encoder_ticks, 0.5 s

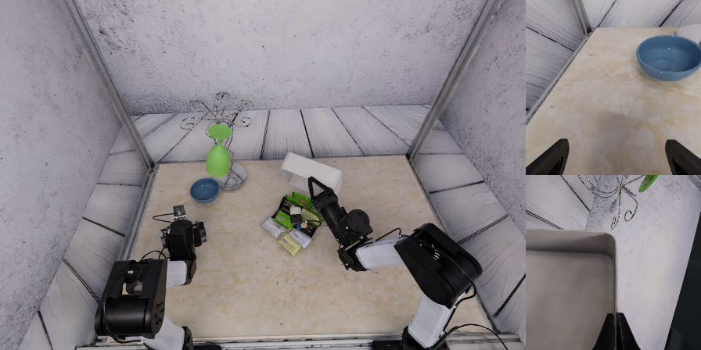R joints 31 104 40 80 4 -114, 413 -72 255, 87 42 27, -40 24 88, 2. L joints 0 90 24 36 -17 -2, 379 355 77, 84 29 -46, 27 -96 -12, 86. Camera -122 72 898, 66 0 -75, -2 -100 -2
2405,3229,2498,2963,2095,754,2,2051,3070,2323,2459,1857,2023,86

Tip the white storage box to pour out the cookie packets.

2404,3240,2495,2962,2093,751,0,2051,3070,2323,2459,1857,2023,86
